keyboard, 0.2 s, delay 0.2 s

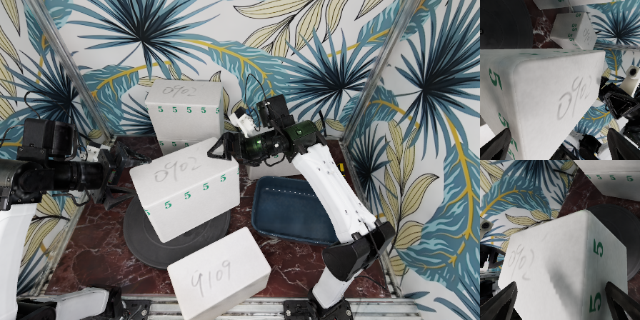R -38 508 426, -82 55 16, 56 72 41, 94. L -232 478 336, 65 62 43, 47 -78 41, 94. Camera 877, 1 78 63, 100 -2 0

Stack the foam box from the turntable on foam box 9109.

R> d6 r14 s14 q1 j1 L> d8 r8 s7 i1 l1
